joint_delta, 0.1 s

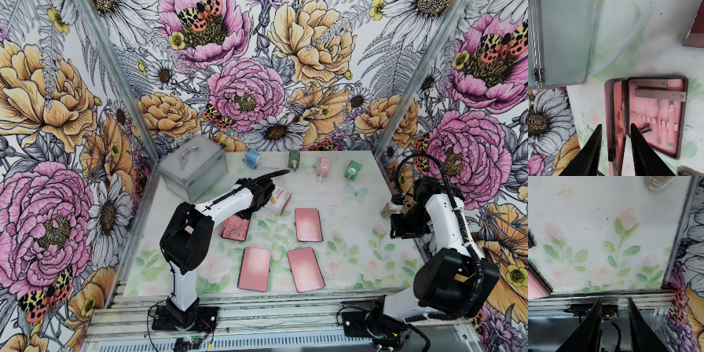R joints -20 88 78 -81 0 -21, 242 -394 154, -1 0 -100, 0 -100 0, 33. L joints -34 109 83 -61 -37 -17, 360 188 103, 37 48 -79, -16 -81 -57, 36. Camera -130 66 885, 64 0 -76, 3 -100 2

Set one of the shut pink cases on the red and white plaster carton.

R500500500500500500499 L470538498461451411501
